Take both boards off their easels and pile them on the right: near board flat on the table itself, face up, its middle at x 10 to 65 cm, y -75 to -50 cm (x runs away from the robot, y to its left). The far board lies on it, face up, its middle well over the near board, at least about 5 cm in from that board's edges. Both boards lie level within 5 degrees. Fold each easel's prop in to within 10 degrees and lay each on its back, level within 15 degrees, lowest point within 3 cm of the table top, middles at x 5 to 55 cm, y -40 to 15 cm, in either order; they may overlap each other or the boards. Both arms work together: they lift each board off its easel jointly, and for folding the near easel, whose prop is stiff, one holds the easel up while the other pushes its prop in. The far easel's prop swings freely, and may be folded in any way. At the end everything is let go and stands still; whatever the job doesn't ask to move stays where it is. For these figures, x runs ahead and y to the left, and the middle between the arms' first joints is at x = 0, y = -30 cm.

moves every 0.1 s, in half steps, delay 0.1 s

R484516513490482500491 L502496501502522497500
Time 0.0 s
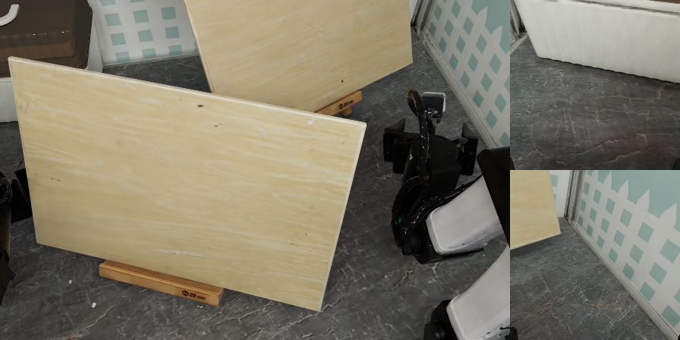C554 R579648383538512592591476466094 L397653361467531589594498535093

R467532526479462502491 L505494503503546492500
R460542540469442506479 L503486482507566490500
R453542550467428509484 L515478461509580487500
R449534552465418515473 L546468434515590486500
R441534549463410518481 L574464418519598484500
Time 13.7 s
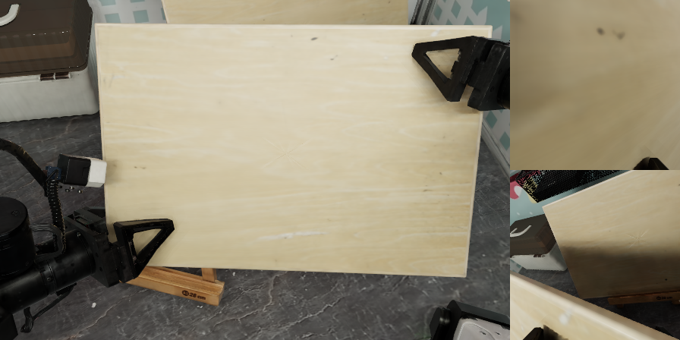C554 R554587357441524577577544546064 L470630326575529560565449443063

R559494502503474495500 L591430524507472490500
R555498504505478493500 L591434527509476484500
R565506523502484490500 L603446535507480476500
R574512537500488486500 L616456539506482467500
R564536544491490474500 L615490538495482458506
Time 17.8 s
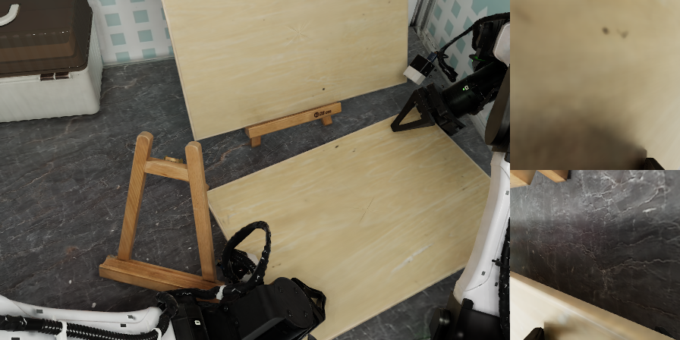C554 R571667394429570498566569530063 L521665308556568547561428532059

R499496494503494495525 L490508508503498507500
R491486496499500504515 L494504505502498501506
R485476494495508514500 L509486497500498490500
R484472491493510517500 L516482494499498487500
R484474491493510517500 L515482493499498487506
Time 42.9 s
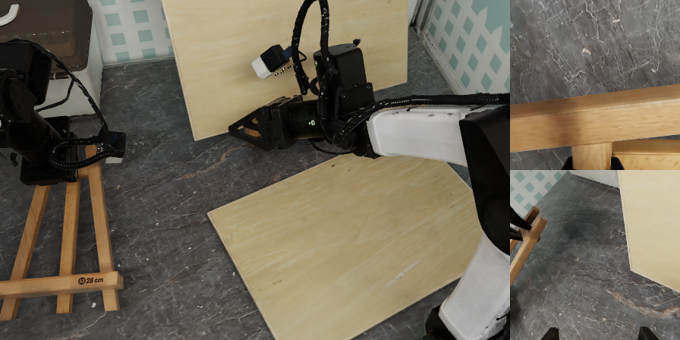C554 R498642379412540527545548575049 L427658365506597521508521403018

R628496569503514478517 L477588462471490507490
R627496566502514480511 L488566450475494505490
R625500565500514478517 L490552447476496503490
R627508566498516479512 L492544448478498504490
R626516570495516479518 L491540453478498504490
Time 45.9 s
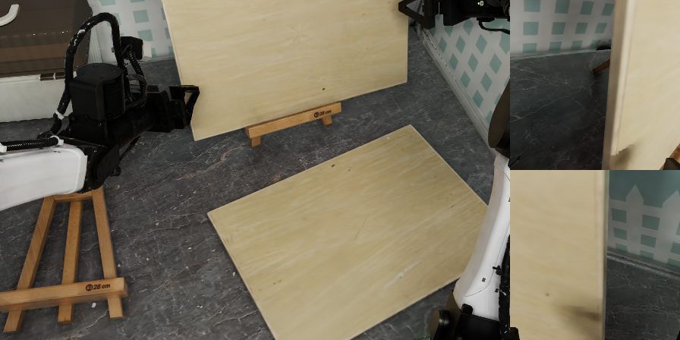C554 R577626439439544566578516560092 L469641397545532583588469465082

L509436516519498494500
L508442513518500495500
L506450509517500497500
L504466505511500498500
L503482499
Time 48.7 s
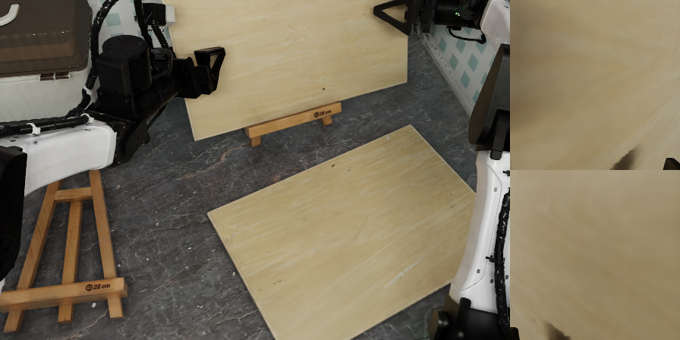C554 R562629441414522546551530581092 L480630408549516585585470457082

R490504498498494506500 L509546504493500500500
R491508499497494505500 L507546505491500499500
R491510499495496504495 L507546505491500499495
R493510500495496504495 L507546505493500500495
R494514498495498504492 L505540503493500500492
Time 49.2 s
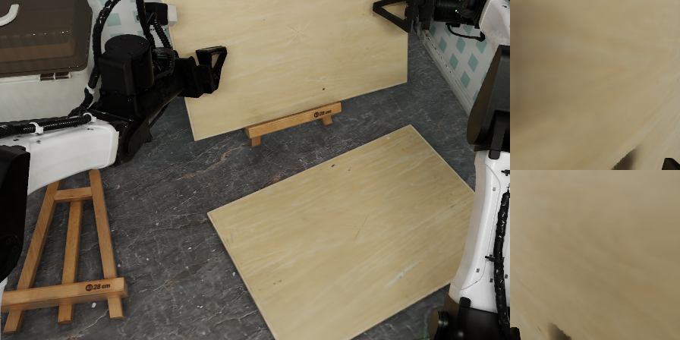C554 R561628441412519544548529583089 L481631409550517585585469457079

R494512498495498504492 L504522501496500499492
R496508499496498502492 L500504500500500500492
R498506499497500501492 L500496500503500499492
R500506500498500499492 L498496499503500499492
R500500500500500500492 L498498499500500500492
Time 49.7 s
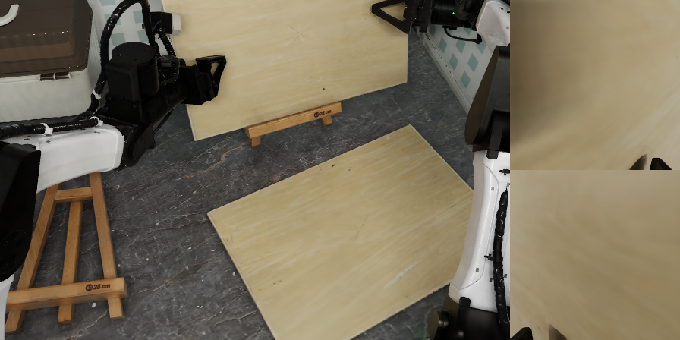C554 R560629441411518542546532583075 L482635409550519585584468457065

R500500500500500500492 L498500499500500500492
R502498501501500498492 L498502499499500502492
R502498501501500498492 L498502499500500500492
R502498501501500498492 L498502499500500500492
R500498500503500499492 L498502499500500500492
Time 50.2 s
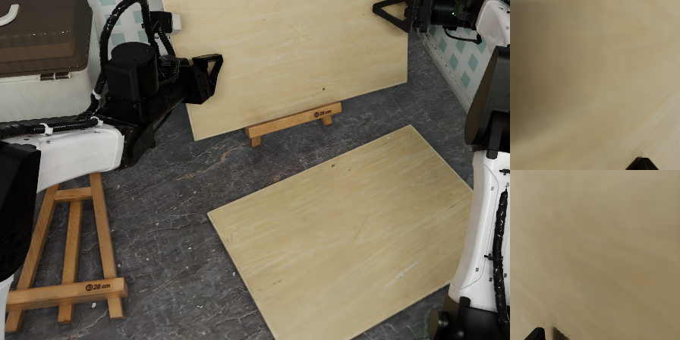C554 R560629441411518542546532583062 L482635409550518585584468457053

R499496497500500500492 L497502501499498502492
R496496495499498502492 L494504501499496502492
R495496497499498502495 L493504503501496503495
R495496497499500502495 L493504503501496503495
R494496498500500500506 L493504503501496503506
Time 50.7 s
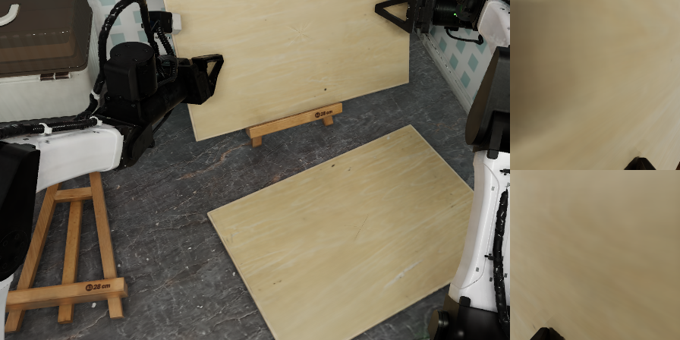C554 R561630441411518543546531583057 L483635409552518583583467455050

R494496498 L493504503
R495496497 L493504503
R495496497 L493504503
R495496497 L494504501
R495496497 L494504501
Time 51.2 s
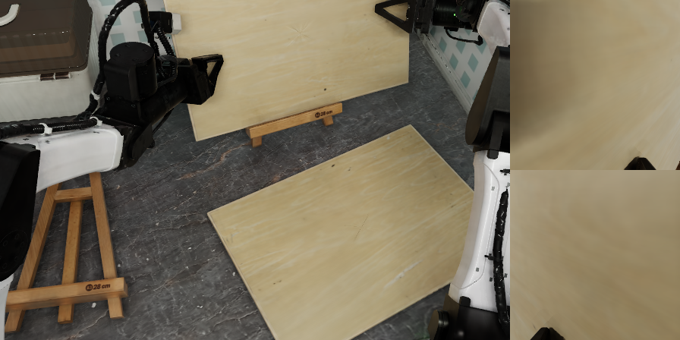C554 R561630441411518542546531583056 L483635409552518583583467455050

R497498498 L496504502
R496496499 L496504502
R496498499 L496504502
R496498499 L496504502
R496496499 L496504502
R497498498 L496504502
R496496499 L496502502
R497448486520498502500 L500450493519494504500
R501398471543494508500 L504396483541494504500
R503382461543496508500 L507362476548494504500
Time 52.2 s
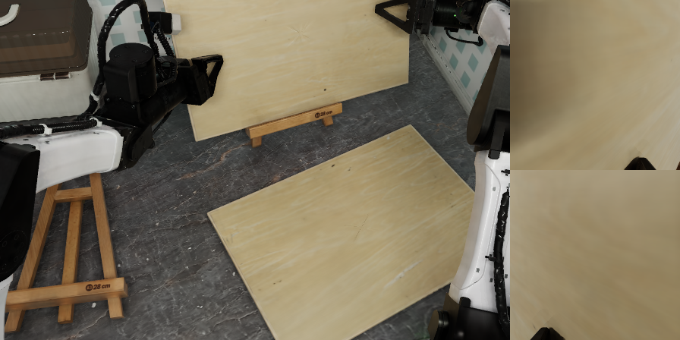C554 R561629440411516543546530584056 L483634408552517584583468454050

R505364462541496507500 L511334474550494501500
R501388457526496501500 L511358474535496495500
R495426451509498497500 L508392471520500489500
R495476431488500492500 L507438461500502483500
R493518415471502490500 L509474452482504480500
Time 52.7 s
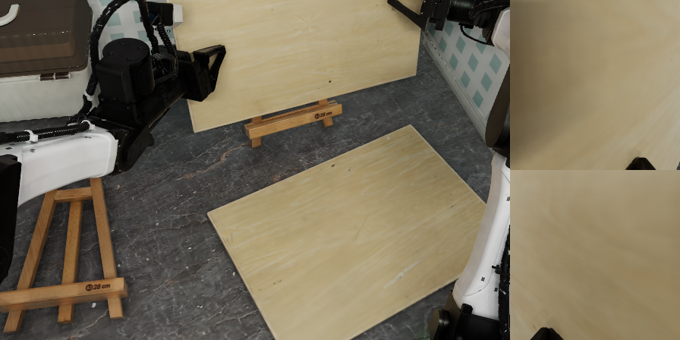C554 R564619433412510546547524585056 L484625403553511584583475450050

R493542401457502488500 L509498441470504477500
R496546390453502487500 L513508431463504477500
R500548381447500485500 L518518418455500474500
R506552372442498482500 L524528409449498472500
R509554370438496481500 L531534400444496471500
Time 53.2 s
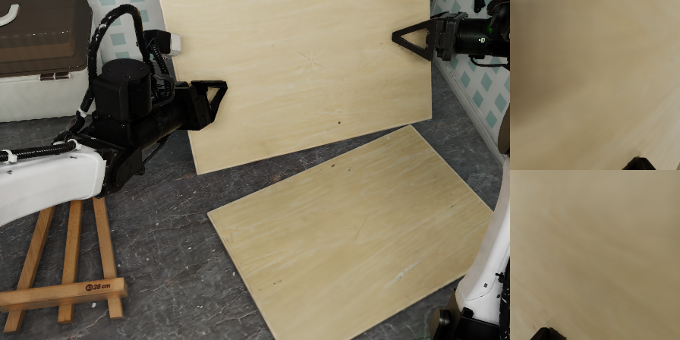C554 R566630417415530543552542574057 L485634388558529577579455458050

R515558369436496480500 L534542395440494471500
R519560367435494477500 L537544390440490471500
R522558369435492477500 L540546386437488471500
R527556373437490476500 L541544385437486471500
R530558375437490476500 L542544383437484471500
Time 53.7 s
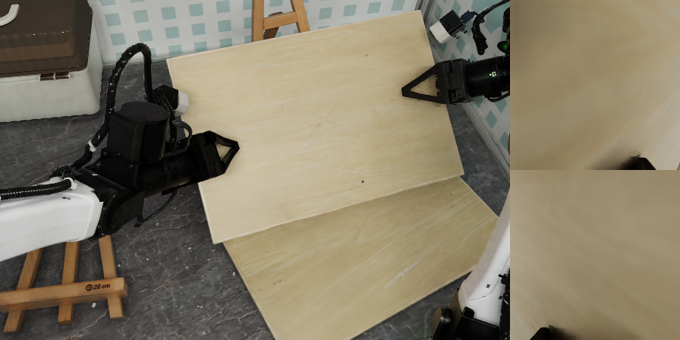C554 R570646396420554525558561554057 L491648365561549562573434481050

R534564380438488474500 L543550381439482472500
R538568382438488474500 L544554380438480474500
R537566397443488477500 L543552389443482477500
R535566407448488481500 L540552396448482481500
R527554429459490486500 L531544417457488488500
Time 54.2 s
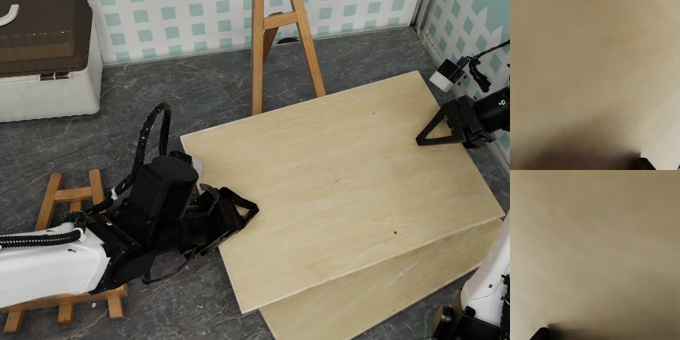C554 R576657377427569500564568536057 L499658340565560547564423510050

R521546444465492491500 L522538433466492493500
R515528464475496495500 L512524457475496497500
R511516474482498497500 L505516475481496499500
R508512478484500499500 L503512482484498499500
R508510481486500500500 L500510486486500500500
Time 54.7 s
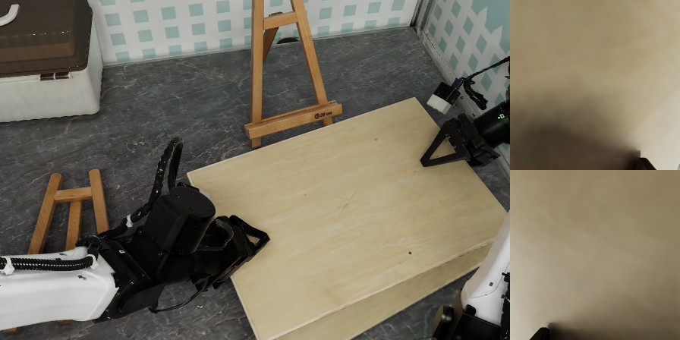C554 R578663371430571490566569531057 L502663332566562543560423521050

R508510481486500500500 L500510486486500500500
R507510483486500500500 L500510486486500500500
R507510483486500500500 L500510486486500500500
R508510481486500500500 L500510486486500500500
R508510481486502500500 L501510488486500500500
R507510483486502500500 L499510487486500500500
R507510483486500500500 L500510486486500500500
R507510483486500500500 L502510487486500500500
R507510483486502500500 L500510486486500500500
R507510483486502500500 L499510487486500500500
R507510483486500500531 L499510487486500500500
R507510483486500500531 L499510487486500500500
R506506485487504501519 L502508487484500499500
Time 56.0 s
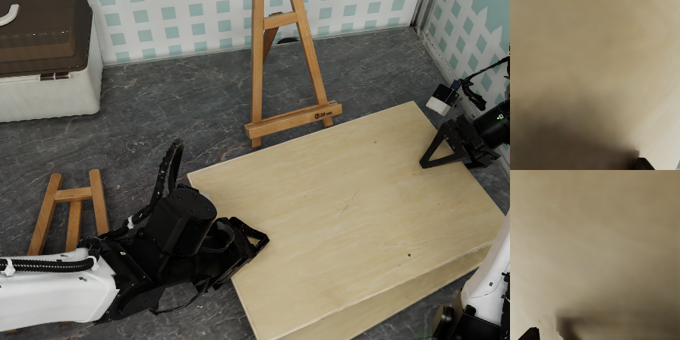C554 R578663370433573487567567531078 L502663331564563543561424521049

R507502490489506505500 L509500487487504494506
R504500491491506506500 L508500488487504494500
R502498494493506507500 L508498491491504496500
R510506502504506488500 L509496494493504495500
R518514513513506470500 L507494497498504496500
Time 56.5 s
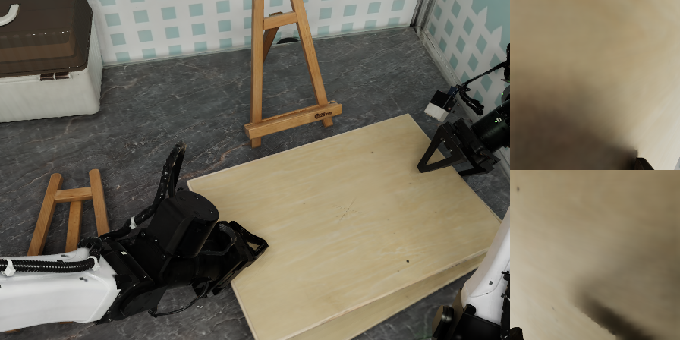C554 R579665369433572484567569528088 L502664330564566540561425526048

R522516518521504456500 L506496499
R531506526531500448500 L505494503
R535498534535496449500 L505492506
R538500536534494455500 L505492506505500496506
R541502538527496465500 L507490505505502496500
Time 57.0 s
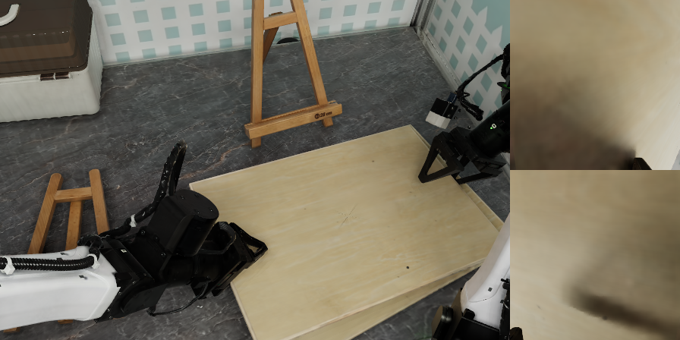C554 R582668367448585488580553528088 L502665329564567538561426528045

R545504541522496472500 L509486504505502496506
R540484545524496475500 L509486501503502495540
R537460548526498477500 L509488501503502495540
R499452582555508477500 L490510490491500520527
R464448609579518477500 L473528479479500544505
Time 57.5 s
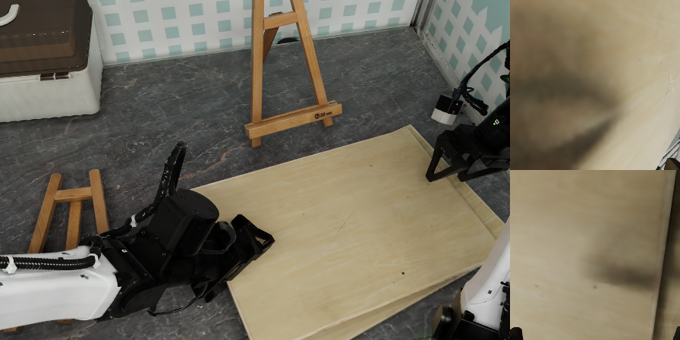C554 R586667368456589489584545530088 L501666329564567539562426527083

R413440615599524483495 L470528480475502558500
R381428627612526490495 L469526478474504562500
R372418625617530496492 L465526473476504556500
R372404625621532501492 L461526473479504548500
R379390623624534508492 L451524466482504541500
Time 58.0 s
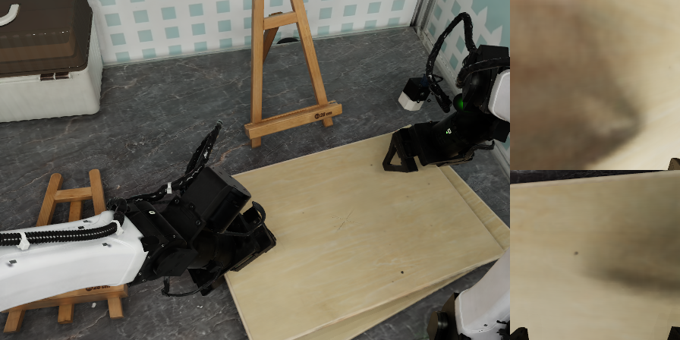C554 R564660372466589530591524534080 L499667330542585530578449535087

R380376617627538513493 L447522464483504535500
R379364604629540521492 L453494465486504527500
R375348593632540528494 L455474464485504526500
R371336581630540537493 L443448463487506523500
R366328568632538545495 L429428463489508516500
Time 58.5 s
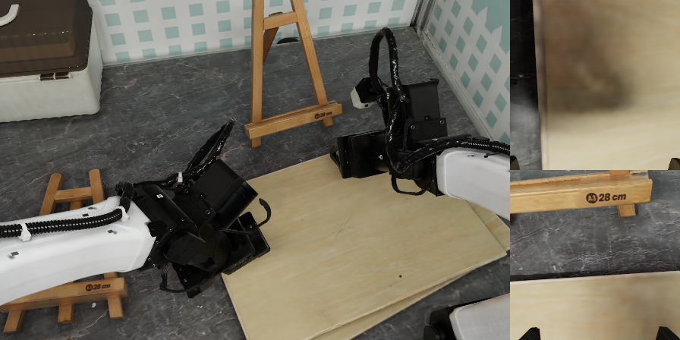C554 R542657378470568567594511532067 L494666327530592524585463537088

R363340558621534547493 L406412457490508515500
R360360551608528551495 L391404457488506514500
R372390555590524545494 L394406456489504512500
R387408561574520541500 L403410454489506509500
R426402554563518539500 L421428460491504506500
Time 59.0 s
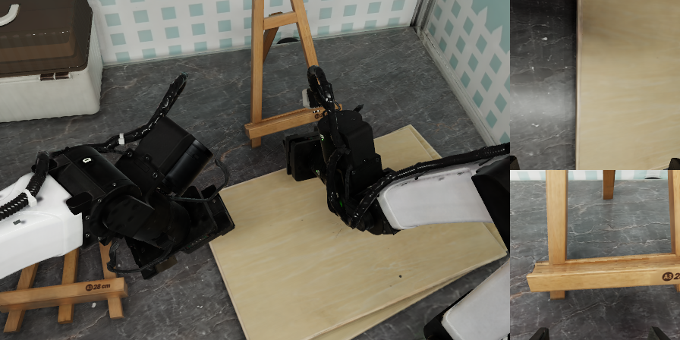C554 R520655383470540587595506530057 L481645326529592526586463536088

R463380550556516539500 L435442467492502504500
R491362538553514536500 L458472469492504504500
R494374530546512532500 L472492471491504506500
R496390524539508527500 L482506470488504506500
R494398520535508527500 L484508474488504506500
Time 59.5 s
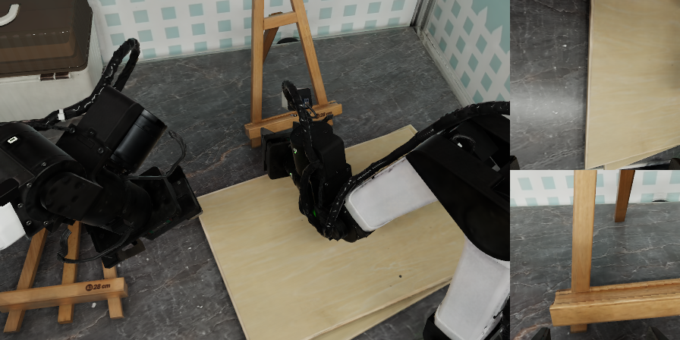C554 R513654387472529592596508527056 L474635325530591528585461536088

R493406517533506526500 L487506476491504506500
R493416514528502522500 L488506479492504504500
R495428511525502520500 L490504483493502503500
R493440507520500516500 L492502487
R493452503517498514500 L494500491
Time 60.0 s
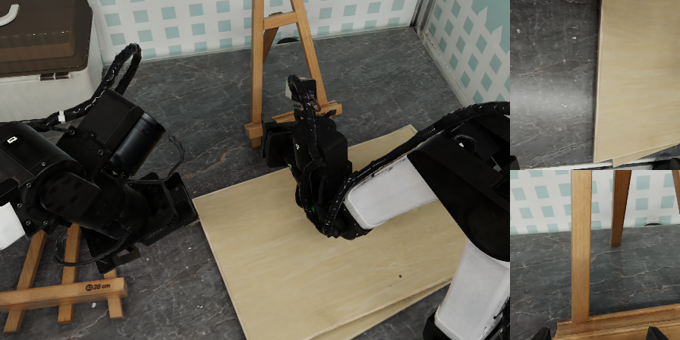C554 R513647389474519595596511524056 L472636322528593524586464536088

R496464502513498509500 L498500496
R497478501508498506500
R496490499
hold
R498504499
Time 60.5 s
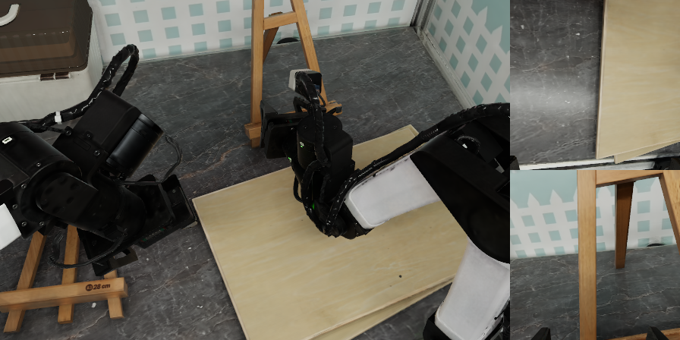C554 R513641390473511596596515525056 L472635321528593523586465536088

R498504499
R498506499
R498506499
R498506499
R498504499
R500506500
R501504498
R500506500
R485508526
R468510553498498499500
R459518581
R464536597495498494500
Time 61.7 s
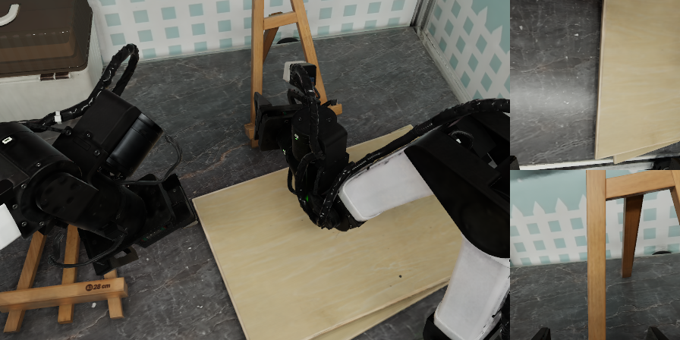C554 R509639394472509596595516527056 L472635322529593523586464536088

R478544592493500493500
R482540585493500493500
R486534563493500495500
R490530549495500497500
R498532528495502497500
